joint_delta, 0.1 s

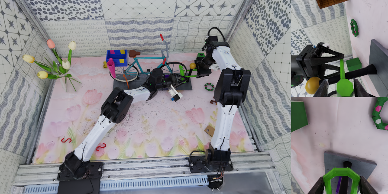R joints -8 131 116 -63 -10 80, 498 -332 85, 21 15 -97, -97 -6 -22, 48. L joints -43 159 118 36 36 108, 448 -244 82, 18 -98 -8, 23 12 -97, 35. Camera -117 2 858, 51 -2 -86, -5 -100 -1

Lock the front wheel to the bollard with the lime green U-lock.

R495512518487491489456 L497479457508495501501
